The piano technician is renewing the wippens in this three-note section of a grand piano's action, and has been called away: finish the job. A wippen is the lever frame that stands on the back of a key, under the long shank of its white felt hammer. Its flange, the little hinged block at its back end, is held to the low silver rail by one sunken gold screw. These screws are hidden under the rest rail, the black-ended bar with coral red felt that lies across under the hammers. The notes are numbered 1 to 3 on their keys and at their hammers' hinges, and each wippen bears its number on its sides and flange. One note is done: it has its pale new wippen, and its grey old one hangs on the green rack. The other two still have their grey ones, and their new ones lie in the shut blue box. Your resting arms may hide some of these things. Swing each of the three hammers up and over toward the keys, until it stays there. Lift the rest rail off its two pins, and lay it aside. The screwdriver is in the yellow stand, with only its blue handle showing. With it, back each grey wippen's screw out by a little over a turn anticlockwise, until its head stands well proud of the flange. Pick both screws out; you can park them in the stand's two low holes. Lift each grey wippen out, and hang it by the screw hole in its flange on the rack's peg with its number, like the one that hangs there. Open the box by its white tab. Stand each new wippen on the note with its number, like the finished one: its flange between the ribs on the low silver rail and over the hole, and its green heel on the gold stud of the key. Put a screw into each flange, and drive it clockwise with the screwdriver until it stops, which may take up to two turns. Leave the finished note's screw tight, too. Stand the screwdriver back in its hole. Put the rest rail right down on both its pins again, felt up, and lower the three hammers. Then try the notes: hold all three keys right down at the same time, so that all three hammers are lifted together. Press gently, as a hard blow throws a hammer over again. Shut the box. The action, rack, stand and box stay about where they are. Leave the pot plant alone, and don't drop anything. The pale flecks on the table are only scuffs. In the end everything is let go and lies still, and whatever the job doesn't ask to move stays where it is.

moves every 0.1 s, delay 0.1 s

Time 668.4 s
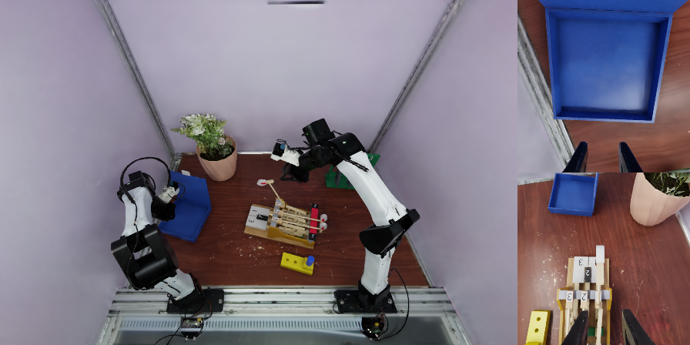C550 R518644367436575517522497598028 L409688351506598518596500470024

R463524508496501503500
R477516508497502502500
R490507507499502502500
R494503506500502503500
R494503504
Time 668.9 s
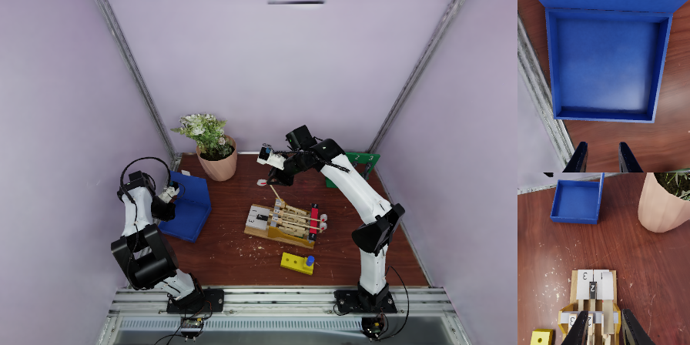C550 R508650368434574514522501597028 L409688351506598518596500470024

R495503504
R496500502
R497497501
R498499499
R499498498
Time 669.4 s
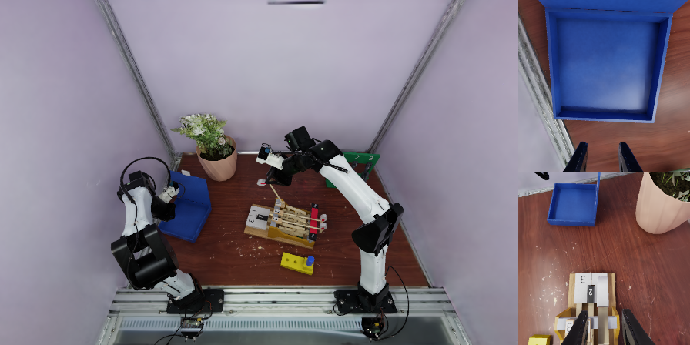C550 R507651370433573515524502597028 L409688351506598518596500470024

R499498497
R500497497
R500497497
R500498497
R500498497
R500498498
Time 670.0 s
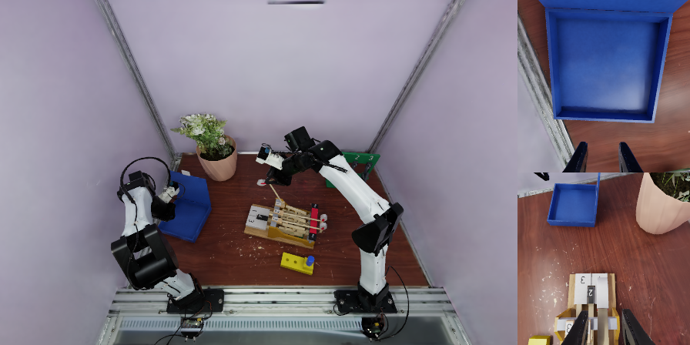C550 R507652370433573515524502597028 L409688351506598518596500470024

R500497498
R500497498
R495500502502500500500
R490503506504500501500
R484513506502500500500
R480524506500500499500
R486521506
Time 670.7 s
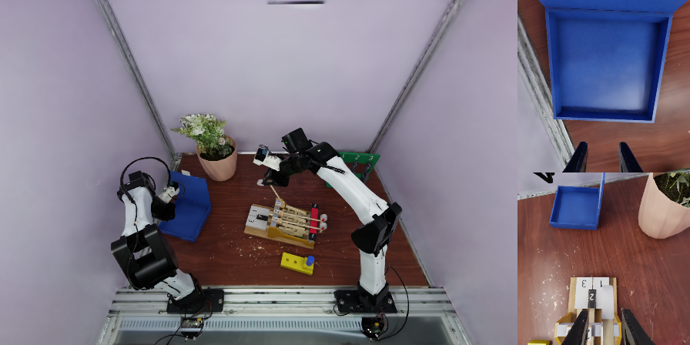C550 R503652369432572514521501598028 L409688351506598518596500470024

R492519509
R497515511500503498500
R498515511499503497500
R499515510499503497500
R500515510499503497500
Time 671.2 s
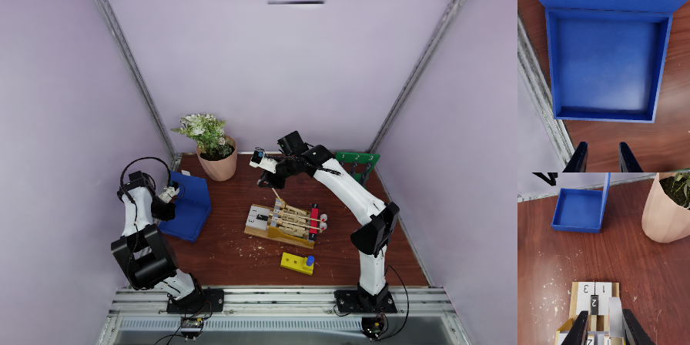C550 R500654368431571514521501598028 L409688351506598518596500470024

R500514509499502497495
R500513507499502497495
R500509505499501498494
R501501502500501500494
R501497500500500501494
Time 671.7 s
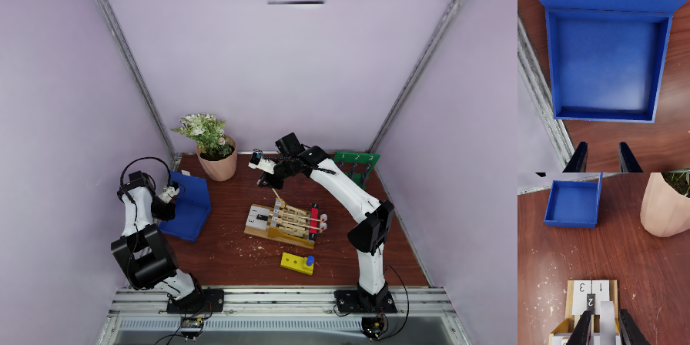C550 R500658370434573514523502597021 L409688351506598518596500470024

R501496500501500501494
R501497499501500501494
R500497499500500501494
R501497499500500501495
R501495498500500501495
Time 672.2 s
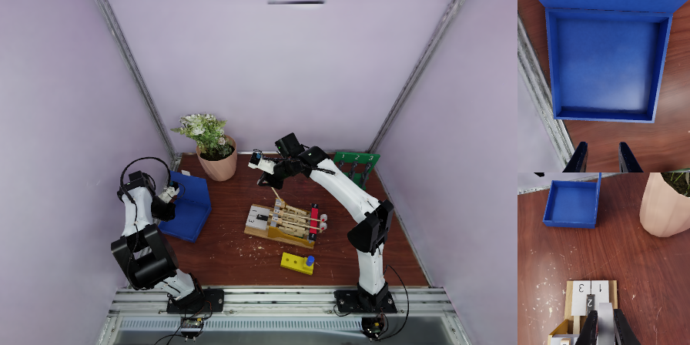C550 R500659371434573515523501597012 L409688351506598518596500470024

R500496498500499501495
R500496498500499501495
R527489487497499497507
R554483477493499493500
R575479472493499492500
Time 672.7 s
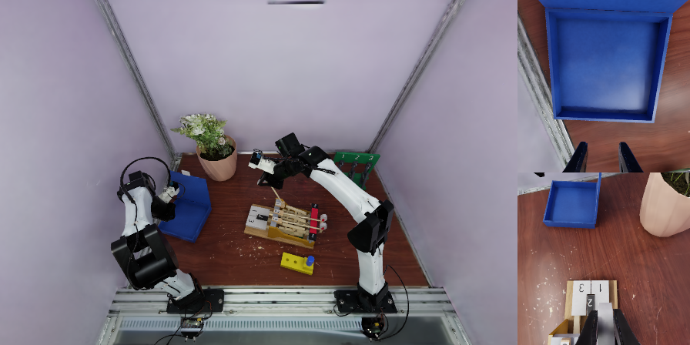C550 R501658370433573514523502597012 L409688351506598518596500470024

R587479471495499491500
R588495473496499490500
R582507478498499491500
R578521482499500491500
R576531485501500490500
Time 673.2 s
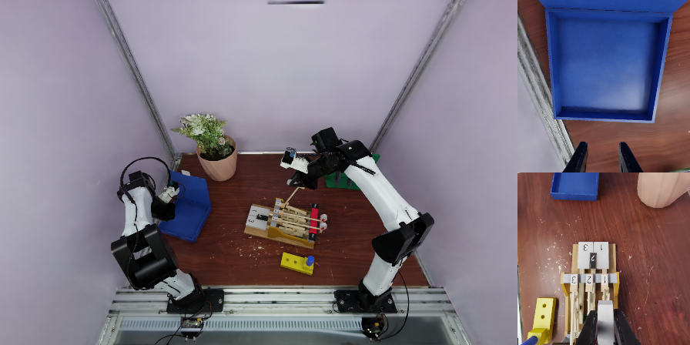C550 R531652363438577513523503597012 L409688351506598518596500470024

R571544489501500489500
R566553493502500487500
R555560496502499487500
R547564500502499486500
R535564497499499487500
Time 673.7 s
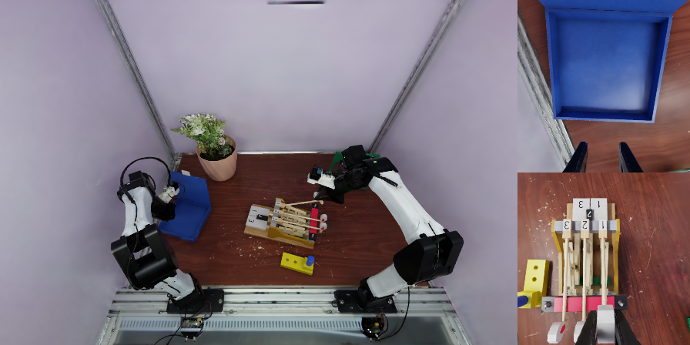C550 R555667357443581513524501597012 L409688351506598518596500470024

R527561494496498488500
R517542498497499491500
R511525500498499493500
R507513501499499495500
R506511500499499495500
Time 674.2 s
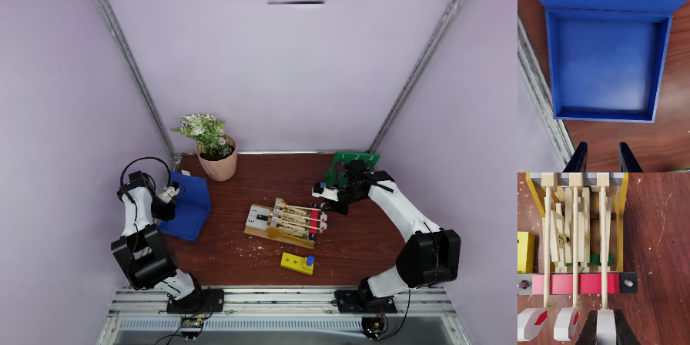C550 R562682355449585511524501597012 L409688351506598518596500470024

R506511501499499495500
R506511500498499495500
R506510501498500496500
R505509500499500496500
R504507500499500497500
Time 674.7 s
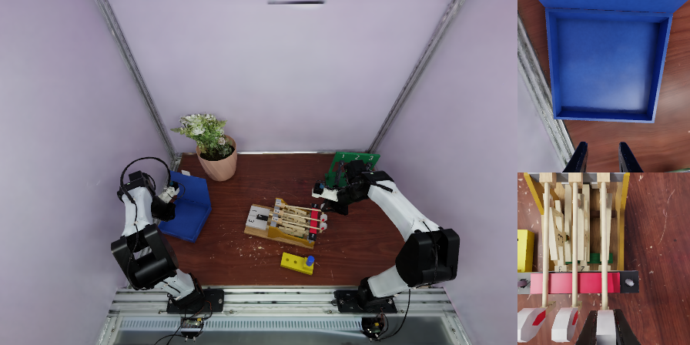C550 R562683355450586510523502597012 L409688351506598518596500470024

R503504501
R503502501
R502500501
hold
hold
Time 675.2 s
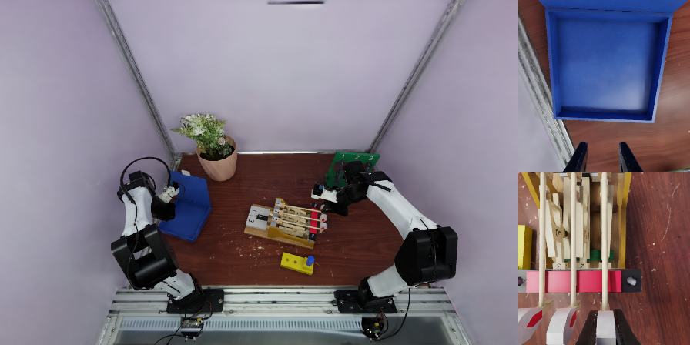C550 R563685355452587509523502597012 L409688351506598518596500470024

hold
hold
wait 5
R500498500501500500517
R500498500501500500517
R498497500500500502511
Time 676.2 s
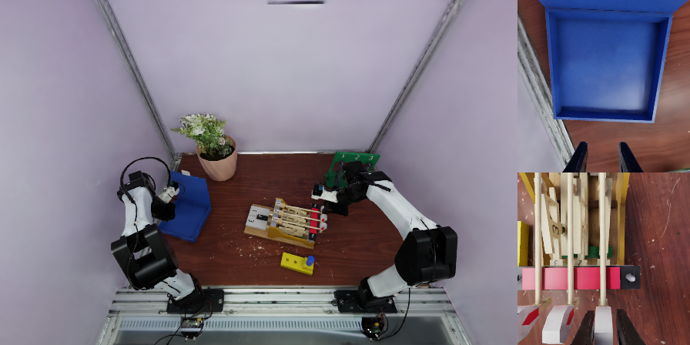C550 R564685356455589510524501597023 L409688351506598518596500470024

R493495498500499504500
R493495498499499505500
R493497497499499505500
R504485486495499502500
R515473476490500500500
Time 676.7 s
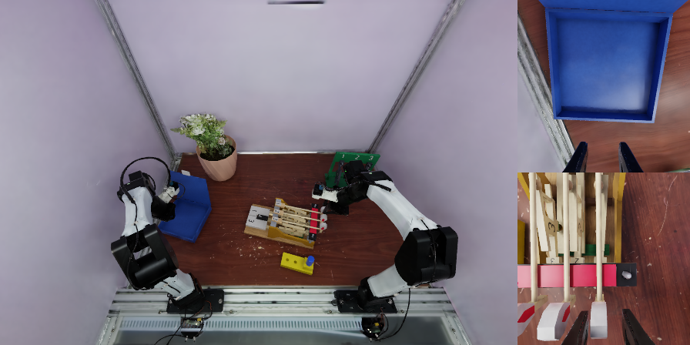C550 R565685356455589511524500597028 L409688351506598518596500470024

R506463482488499490500
R491463489486499482500
R464482500486498474500
R449502506485501468500
R444525510489505466500
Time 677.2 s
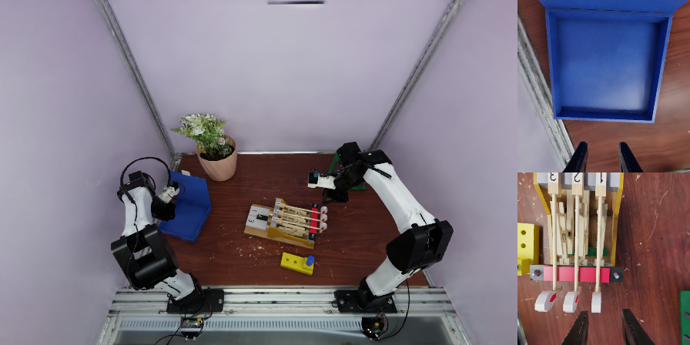C550 R557669359466594505518501598028 L409688351506598518596500470024

R446537516494508467500
R455546510497509473500
R460548507499509478500
R481534502500508485500
R495517502501507490500
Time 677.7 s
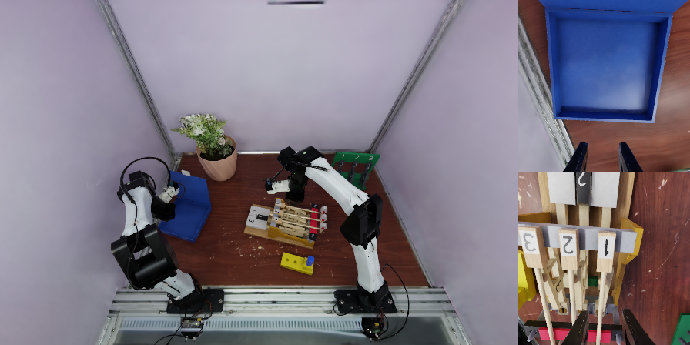C550 R531684363496600498517503598028 L409688351506598518596500470024

R505503503502506494500
R507499503502505496500
R506501502501503496500
R507502500500503496500
R506502500500502497500
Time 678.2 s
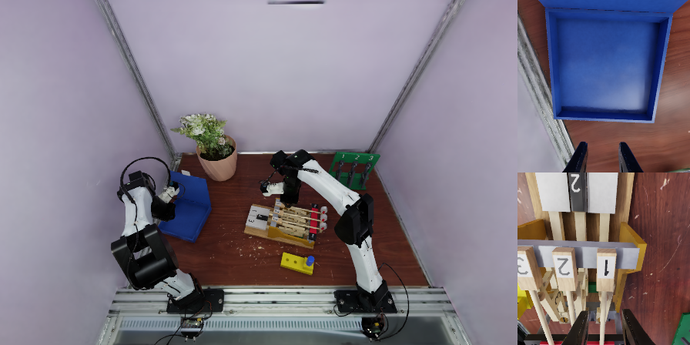C550 R529686364500600499521501598028 L409688351506598518596500470024

R504502499
R503502499
R502502498
R501502498
R501502498
